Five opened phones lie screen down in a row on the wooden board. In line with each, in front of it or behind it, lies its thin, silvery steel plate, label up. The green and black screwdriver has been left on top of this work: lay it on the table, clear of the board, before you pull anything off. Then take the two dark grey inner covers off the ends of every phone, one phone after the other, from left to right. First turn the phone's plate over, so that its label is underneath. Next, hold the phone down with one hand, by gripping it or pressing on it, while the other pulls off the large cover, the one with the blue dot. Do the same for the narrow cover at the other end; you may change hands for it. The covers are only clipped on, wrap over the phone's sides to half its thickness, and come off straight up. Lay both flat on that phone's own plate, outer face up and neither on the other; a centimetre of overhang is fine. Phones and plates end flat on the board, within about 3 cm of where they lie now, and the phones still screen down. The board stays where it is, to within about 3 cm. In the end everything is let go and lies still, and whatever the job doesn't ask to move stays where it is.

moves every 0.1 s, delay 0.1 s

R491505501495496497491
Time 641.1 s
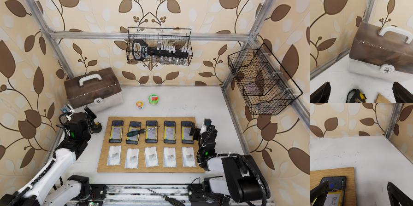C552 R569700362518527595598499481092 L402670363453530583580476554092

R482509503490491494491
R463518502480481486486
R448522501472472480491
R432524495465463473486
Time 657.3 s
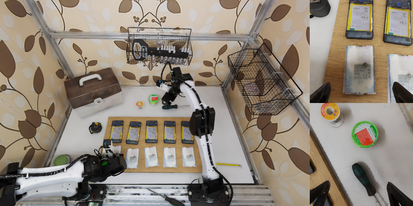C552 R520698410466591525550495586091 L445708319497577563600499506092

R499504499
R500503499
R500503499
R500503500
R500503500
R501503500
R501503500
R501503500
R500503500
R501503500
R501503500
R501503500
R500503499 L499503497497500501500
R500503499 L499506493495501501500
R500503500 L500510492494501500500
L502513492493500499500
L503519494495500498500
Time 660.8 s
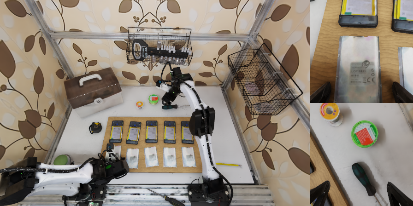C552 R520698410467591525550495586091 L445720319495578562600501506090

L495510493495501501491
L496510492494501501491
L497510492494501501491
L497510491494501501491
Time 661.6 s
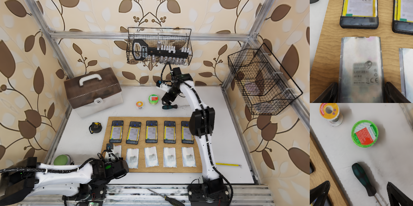C552 R520699410467591524550495586091 L445720319495577563600501506071

L497510491494501501495
L497510491494501501495
L497509492494501500506
L497509492494500500500
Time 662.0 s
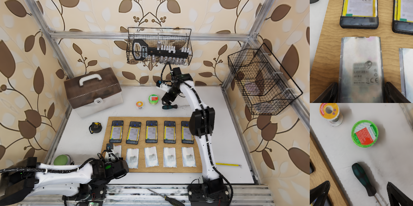C552 R520699410467591524550495586091 L445720319495577563600501506071

L497510492494500500500
L497510491494501501500
L497510491494501501500
L497510492494501500500
L497509492494500500500
R493494497499502504500 L502497502501499498500
R485488494498506509500 L509484512509499496500
R471480486493513517500 L509477512509499496500
R457472477488519523500 L510471511508499495500
R444455467485524529500 L508463510507498496500
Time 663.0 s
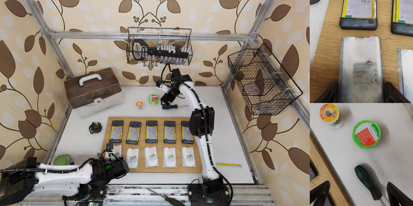C552 R517701408463591521557504582091 L445719320496577564600499506071

R436441462483526533500 L505459509506498496500
R433435459480527535500 L505459512506492489500
R433436460478527536500 L506462515506487480500
R434441458474525536500 L507454523507478465500
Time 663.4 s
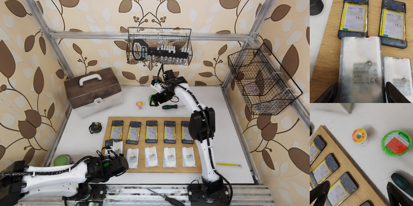C552 R500691396445582516570534563091 L448710321502575567599490509071

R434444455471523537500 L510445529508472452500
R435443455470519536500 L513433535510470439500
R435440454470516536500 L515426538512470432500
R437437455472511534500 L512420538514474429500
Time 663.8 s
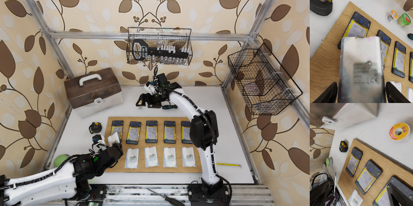C552 R481681382426567508566569531091 L448698329512566574580449532069

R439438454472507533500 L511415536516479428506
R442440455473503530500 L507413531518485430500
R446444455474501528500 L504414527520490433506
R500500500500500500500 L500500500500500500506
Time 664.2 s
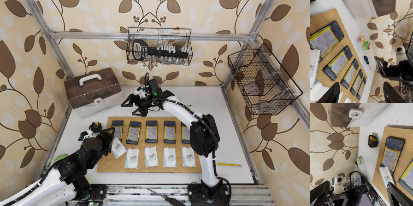C552 R462671368412547497547588502091 L447677340527539588521409535064

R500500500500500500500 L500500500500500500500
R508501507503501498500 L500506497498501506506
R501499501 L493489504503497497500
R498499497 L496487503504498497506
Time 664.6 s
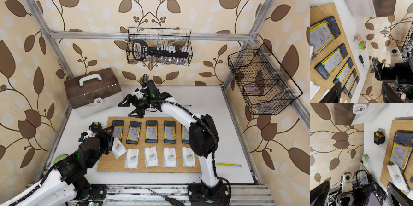C552 R460670367411545496545589498091 L448678340528539588516408536059

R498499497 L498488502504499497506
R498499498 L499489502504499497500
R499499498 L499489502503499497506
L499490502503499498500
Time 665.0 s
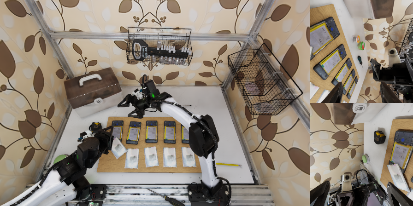C552 R459670366411545495545589498091 L447678340528538588515408535054

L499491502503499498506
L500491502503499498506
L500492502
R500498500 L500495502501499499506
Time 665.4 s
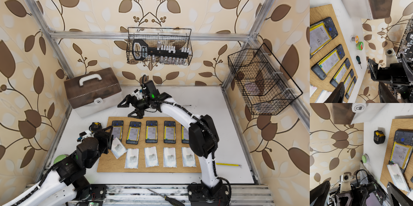C552 R459671366411545495545589498091 L447676340528537589514407534049

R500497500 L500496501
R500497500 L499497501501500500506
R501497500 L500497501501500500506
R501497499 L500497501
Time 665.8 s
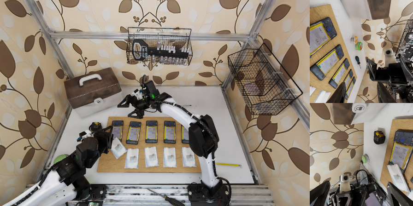C552 R459671366411545495545589498091 L447676341528536589513407533045

R500497499 L501498500500500500506
R500498499 L501498500
R501497500 L500499500500500501506
R501497500 L500501500500500501506
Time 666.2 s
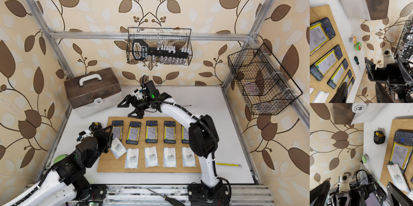C552 R459671366411545495545589498091 L447675341528535590512406533040

R500497499 L500502499
R500498499 L500502499499501501506
R500498500 L500502499
R501498500 L500502500499501501506
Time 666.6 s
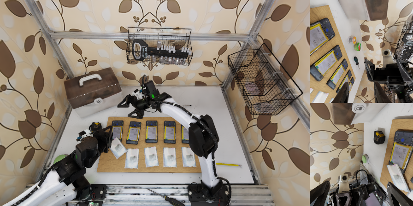C552 R459671366411545495545589498091 L447675341527535590512406533035

R500498500 L501502499499501501506
R500498500 L501502499
R501498500 L501502499499501500506
R500498500
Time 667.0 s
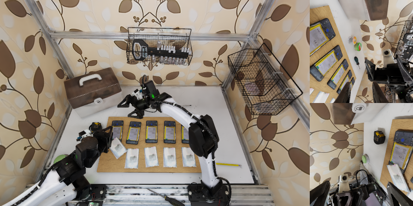C552 R459671366411545495545589498091 L447675341527535590513406533030

L501501499500500500506
L500501500500500500506
hold
L499500500500500500506
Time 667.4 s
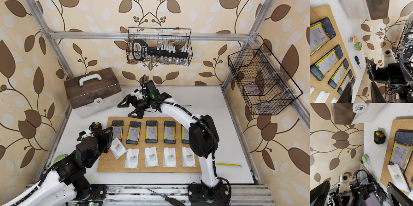C552 R459670366411545496545589498091 L447675341528536589513407533026

hold
L500500500500500500506
L500500500500500500506
hold
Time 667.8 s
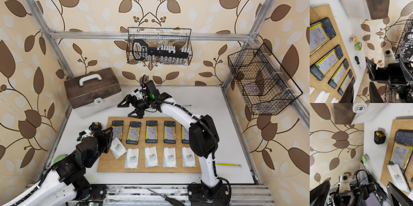C552 R459670366411545496545589498091 L447675341528536589513407533021

L500500500500500500506
hold
L500500500500500500506
L500500500500500500506
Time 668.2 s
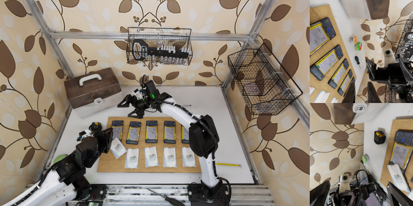C552 R459670366411545496545589498091 L447675341528536589513407533016

hold
L500500500500500500506
hold
L500500500500500500506
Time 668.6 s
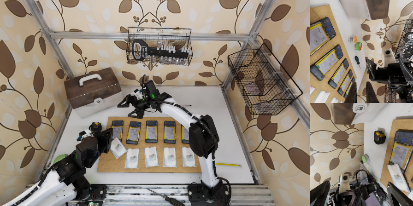C552 R459670366411545496545589498091 L447675341528536589513407533011

L500500500500500500506
hold
L500500500500500500506
hold
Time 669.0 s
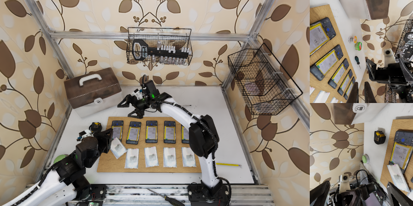C552 R459670366411545496545589498091 L447675341528536589513407533007

L500500500500500500506
L500500500500500500506
hold
L500500500500500500506
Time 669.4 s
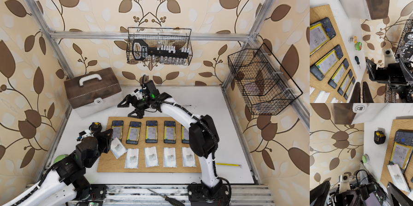C552 R459670366411545496545589498091 L447675341528536589513407533002

hold
L500500500500500500506
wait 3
L496511498495498507523
L493522496489497514523
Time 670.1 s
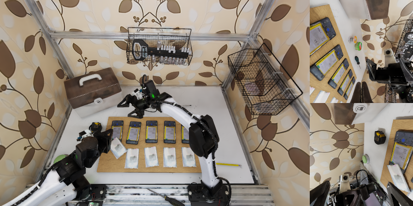C552 R459670366411545496545589498091 L447675341528536589513407534004

L491534491481497527537
L490542486475497536523
L492546482472499544535
L490548480472500548523
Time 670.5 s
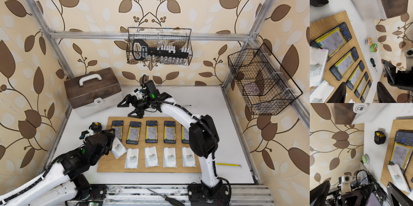C552 R459670366411545496545589498091 L448683339517558580535421550050

L489548479475500550535
L487544479477501551523
L492540482483501545512
L496534487488500539500
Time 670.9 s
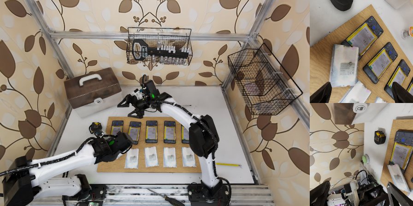C552 R459670366411545496545589498091 L451699334486580558568465564090

L496526491493500528500
L495519493496500520500
L491506496500499512500
L490500497501499508500
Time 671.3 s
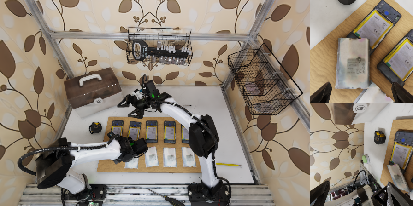C552 R459670366411545496545589498091 L455709332468581550575490565090

L488497498502499507500
L488497498502499507500
L488497498502499507500
L488497498501499507500
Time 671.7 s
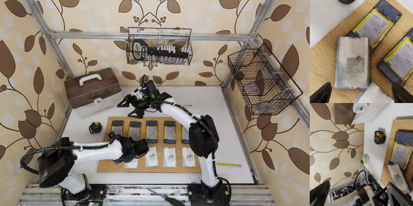C552 R459670366411545496545589498091 L455710331467580550575490565090

L489498498501499506500
L492499499500499505500
L495500499
L498501499
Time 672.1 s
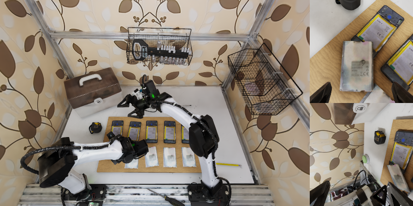C552 R459670366411545496545589498091 L452709331463578550575493566090

hold
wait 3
L501504500498501499500
L501507500496501499500
L502513500496501499500
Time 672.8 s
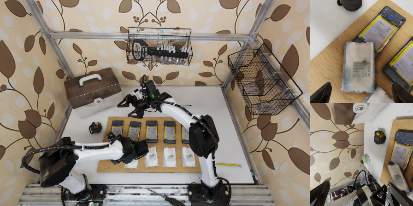C552 R459670366411545496545589498091 L452709331462578550575495566090

L503518500495502499500
L502522500496501498500
L500525499496501498500
L498524498497501499500
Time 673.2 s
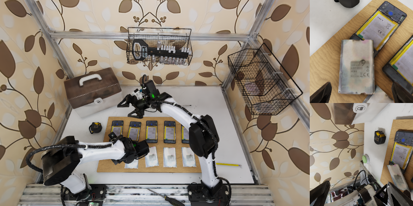C552 R459670366411545496545589498091 L453712331462578550576496565090

L499522498497500499500
L499519498497500499500
L499516498497500498500
L497515497497500499500
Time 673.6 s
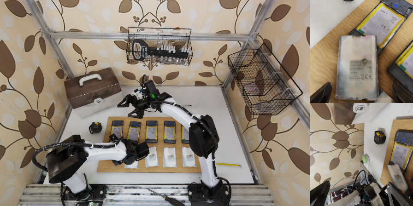C552 R459670366411545496545589498091 L452717331462578549576497565090

L496514497497500499500
L496512497496500500500
L496510497497500500500
L497508497497500499500
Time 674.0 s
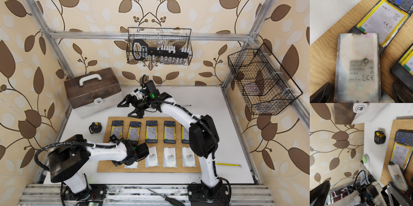C552 R459670366411545496545589498091 L452719331461578549576497564090

L497508497497500499500
L497507497497500499500
L497507497497500499500
L497506497497500499495
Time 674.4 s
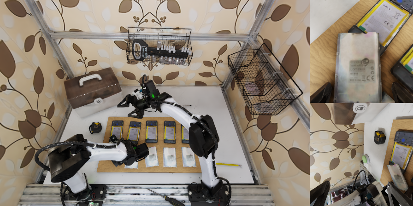C552 R459670366411545496545589498091 L452719331462578549576497564090

L499505498498500499495
L499504498498499499491
L500504499499499498491
L501503499499498498491
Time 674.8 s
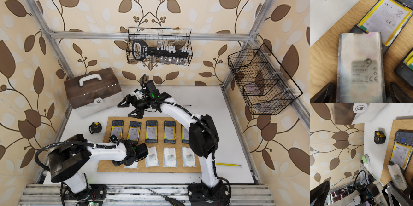C552 R459670366411545496545589498091 L451720331461578548577500563081

L503503499500499497491
L503503500500498497491
L503503500500498497491
L504503500500499497491
